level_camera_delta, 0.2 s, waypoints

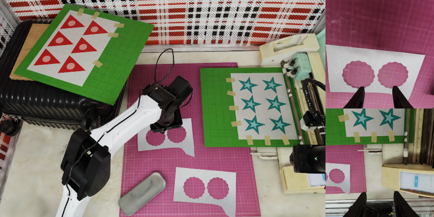R 343 697 204, 1 96 28, 100 0 -2, 43. L -21 832 370, 1 99 16, 98 -4 18, 40. Camera 902, -3 89 46, 100 4 0

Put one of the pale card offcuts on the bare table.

R500497492497499500499 L501515484480505501496
